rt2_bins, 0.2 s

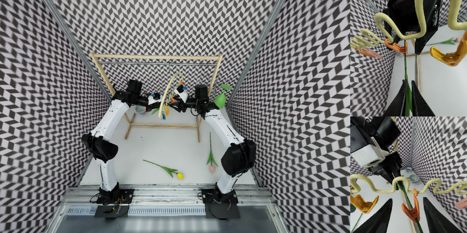R 448 -38 341, 38 89 -25, 92 -38 6, 61. L 448 38 310, 21 -83 -51, -93 -1 -37, 12. Camera -40 -53 795, 63 1 -77, 0 -100 -1

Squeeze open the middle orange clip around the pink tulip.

0 128 128 128 128 128 128 89 129 128 128 128 128 128 194
